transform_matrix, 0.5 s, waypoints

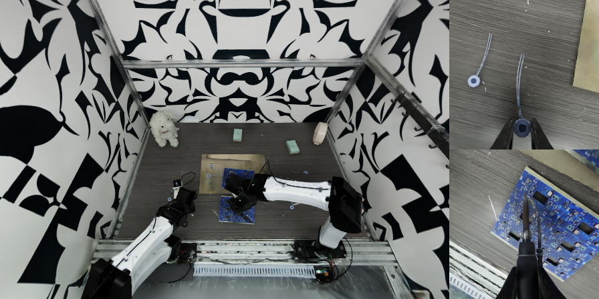R 155 34 89, 3 25 -97, 45 -87 -21, 23. L 204 274 50, 56 13 -82, 23 -97 1, 17. Camera -131 93 900, 60 -2 -80, -3 -100 0
right matrix: 0.894 0.448 0.030 0.155 0.427 -0.869 0.248 0.034 0.137 -0.209 -0.968 0.089; gripper: 0.023
left matrix: 0.794 0.227 0.564 0.204 0.189 -0.974 0.125 0.274 0.578 0.007 -0.816 0.050; gripper: 0.017

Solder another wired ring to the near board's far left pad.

right matrix: 0.894 0.447 0.030 0.155 0.427 -0.870 0.247 0.034 0.136 -0.208 -0.969 0.089; gripper: 0.000
left matrix: 0.787 -0.252 0.563 0.213 -0.207 -0.968 -0.145 0.249 0.581 -0.003 -0.814 0.045; gripper: 0.013
